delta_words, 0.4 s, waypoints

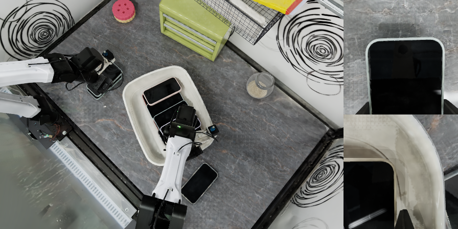R 79 850 81, 32 94 -9, 39 -22 -89, 0. L -281 863 367, 24 93 26, 74 0 -67, 74. Camera 902, 0 97 24, 100 0 0

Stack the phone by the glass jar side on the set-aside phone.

R left 1 down 5 near 4 tipleft 1 L left 7 down 11 near 6 tipnear 2 tipleft 1 close 9
